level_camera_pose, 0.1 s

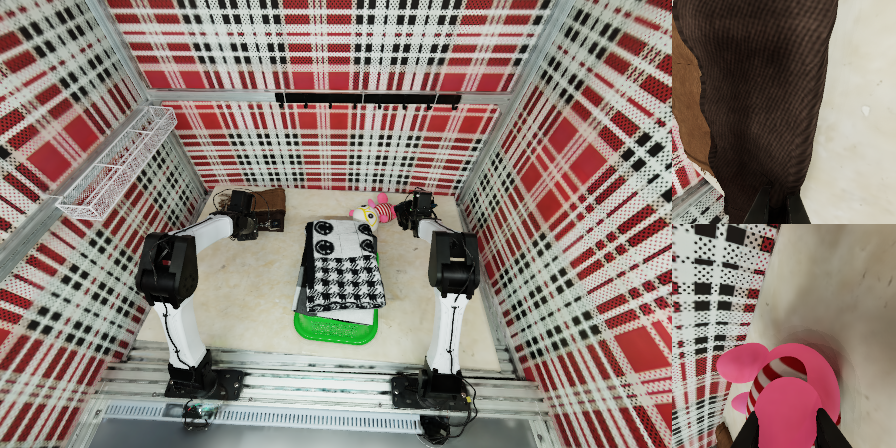R 240 790 689, -22 59 78, 33 79 -51, 28. L -321 790 607, -8 83 55, 8 55 -83, 9. Camera 862, 0 79 62, 100 0 0
R560697422478559578533579449028 L420697402492583555508555417009

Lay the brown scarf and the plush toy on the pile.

R560697422478559578533579449000 L421670417493564576504577436000
